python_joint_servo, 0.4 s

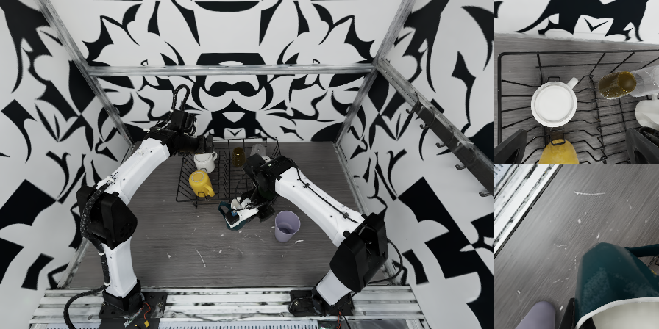R joints 36 96 88 -78 -23 -91, 219 -66 175, -18 36 -92, 80 60 8, 6. L joints -20 117 114 -47 1 -19, 512 121 208, 59 -22 -78, -7 -97 21, 95. Camera -52 -56 802, 62 -1 -78, -1 -100 1
right.servo_j([0.633, 1.678, 1.536, -1.360, -0.398, -1.585])
right.gripper.move(0.006)
left.servo_j([-0.345, 2.046, 1.995, -0.824, 0.010, -0.335])
left.gripper.move(0.095)

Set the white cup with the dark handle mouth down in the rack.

right.servo_j([0.483, 1.341, 1.207, -0.784, -0.953, -0.758])
right.gripper.move(0.000)
left.servo_j([-0.247, 1.529, 1.293, -0.268, 0.668, -0.725])
